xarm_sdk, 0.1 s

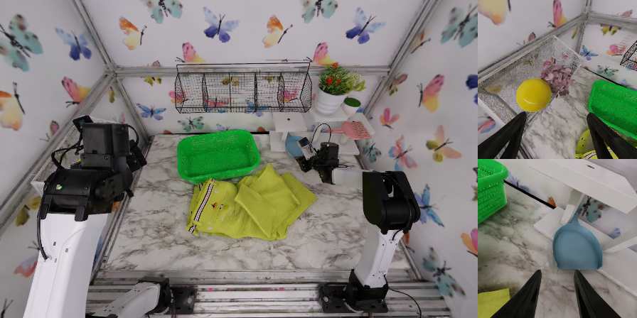R 547 -237 86, 81 29 -52, 46 -86 23, 46. L 271 387 404, 65 56 -51, 63 -77 -4, 89. Camera -51 60 798, 63 0 -77, -1 -100 0
right.set_servo_cartesian([547.0, -237.5, 85.6, 155.8, -55.3, 48.2])
right.set_gripper_position(408)
left.set_servo_cartesian([270.7, 386.6, 404.0, -175.0, -59.3, 35.1])
left.set_gripper_position(793)

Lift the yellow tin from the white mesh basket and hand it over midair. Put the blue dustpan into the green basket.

right.set_servo_cartesian([554.3, -227.4, 75.7, 157.8, -53.0, 49.8])
right.set_gripper_position(316)
left.set_servo_cartesian([262.5, 405.8, 408.1, -171.7, -58.9, 37.8])
left.set_gripper_position(792)
